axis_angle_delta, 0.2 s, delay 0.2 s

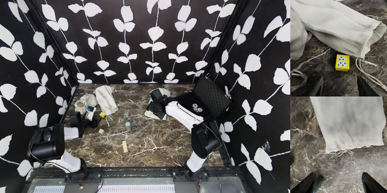R 354 -112 129, 39 17 -91, -44 -83 -34, 74. L 364 301 47, 76 -33 -55, -39 -92 2, 58. Camera -120 -39 877, 63 -1 -77, -1 -100 1

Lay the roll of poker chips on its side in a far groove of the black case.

right position: -2.0 5.9 -1.4; rotation: 0.30 0.85 -0.44 23.3; gripper: 7.3
left position: 0.1 0.0 0.1; rotation: -0.15 -0.98 -0.13 0.5
